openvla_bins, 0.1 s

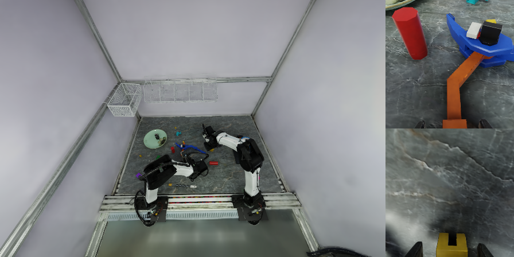R 131 154 977, -10 43 90, 90 -34 27, 45. L -66 234 910, -39 -31 87, 90 -33 29, 41. Camera 889, -1 -62 -78

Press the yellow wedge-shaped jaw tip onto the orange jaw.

128 128 128 128 128 128 124 128 128 128 128 128 128 113
